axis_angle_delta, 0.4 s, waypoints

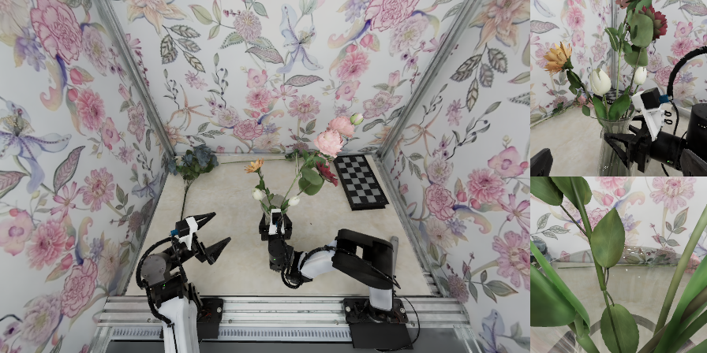R 285 30 166, 100 5 -1, 5 -100 0, 68. L 171 199 285, 57 -82 10, -82 -57 1, 95. Camera -128 62 882, 64 0 -77, 0 -100 0

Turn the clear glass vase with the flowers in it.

right position: -0.2 0.6 1.2; rotation: -0.01 -0.03 1.00 22.3; gripper: 5.7
left position: 0.0 0.0 0.0
